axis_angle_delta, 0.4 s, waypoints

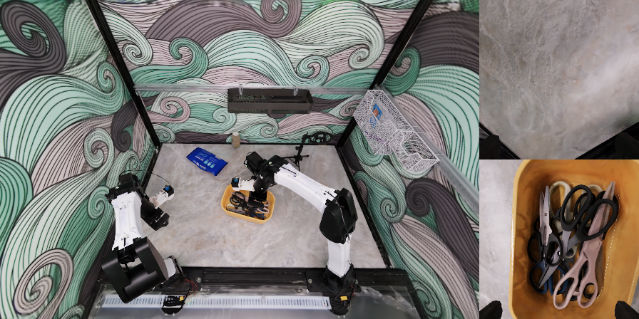R 293 2 138, 3 24 -97, 99 -16 -1, 88. L 202 390 138, 14 -10 -99, -60 -80 -1, 89. Camera -124 65 893, 64 0 -77, 1 -100 1

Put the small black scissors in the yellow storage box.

right position: 0.0 -0.3 1.2; rotation: 0.59 -0.69 -0.42 1.1; gripper: 8.9
left position: 0.0 0.0 0.0; rotation: 0.31 0.13 0.94 0.1; gripper: 8.9
